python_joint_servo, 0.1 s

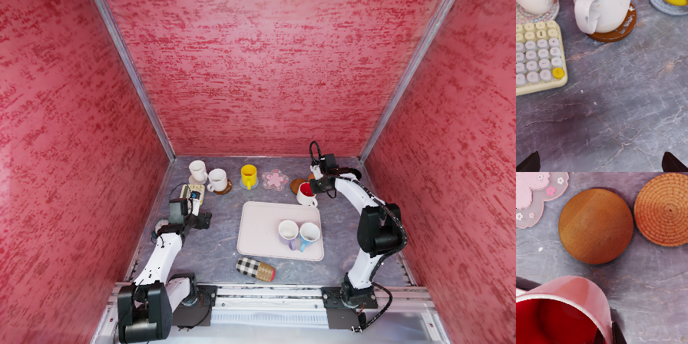R joints 10 104 83 -44 -4 -3, 428 -223 125, 41 12 -91, 23 -97 -3, 7. L joints 6 59 32 -20 12 12, 295 300 110, 68 -13 -72, -18 -98 0, 91. Camera -149 37 928, 64 1 -76, 1 -100 0
right.servo_j([0.170, 1.813, 1.452, -0.769, -0.063, -0.047])
right.gripper.move(0.007)
left.servo_j([0.111, 1.035, 0.560, -0.343, 0.205, 0.201])
left.gripper.move(0.091)

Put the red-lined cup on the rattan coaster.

right.servo_j([0.118, 1.946, 1.604, -0.807, 0.006, 0.022])
right.gripper.move(0.000)
left.gripper.move(0.092)
